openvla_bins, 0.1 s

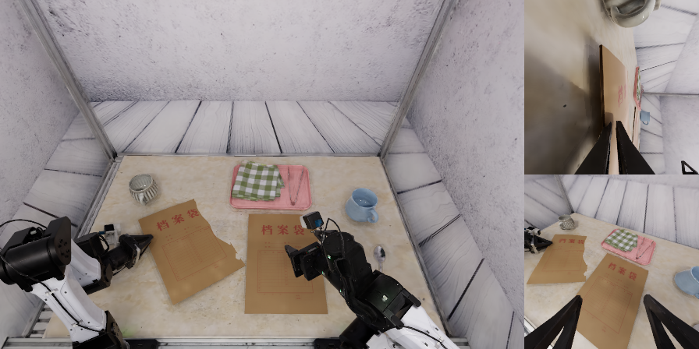R 103 169 721, -40 -24 88, 88 -35 31, 80. L -375 212 953, 52 -32 79, 37 -76 -54, 5. Camera 880, 0 -67 -74

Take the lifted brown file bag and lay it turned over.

119 128 124 130 131 129 231 128 127 126 128 128 128 0
